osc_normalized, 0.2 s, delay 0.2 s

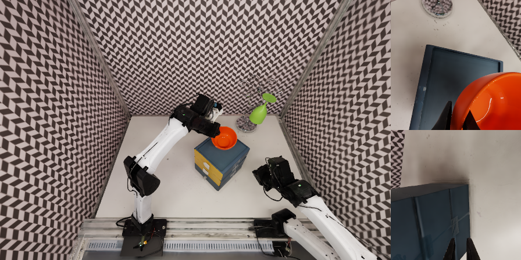R 213 -220 153, 60 25 -76, -61 -47 -64, 9. L 344 -32 303, 27 -58 -77, -62 -72 33, 11. Camera -113 55 889, 63 2 -78, 1 -100 -2

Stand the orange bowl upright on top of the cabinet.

[0.000, -0.002, 0.004, 0.005, -0.002, -0.001, 0.78, -0.007, 0.003, -0.028, 0.012, 0.049, 0.023, 0.91]
